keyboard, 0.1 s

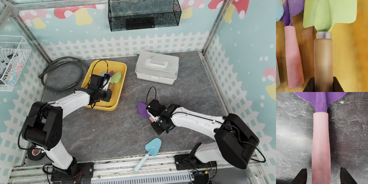R 103 817 271, -6 99 12, 81 -2 59, 49. L -201 799 472, 16 85 51, 95 0 -31, 22. Camera 845, -2 85 52, 100 2 0

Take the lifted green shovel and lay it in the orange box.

R> x1 L> x22
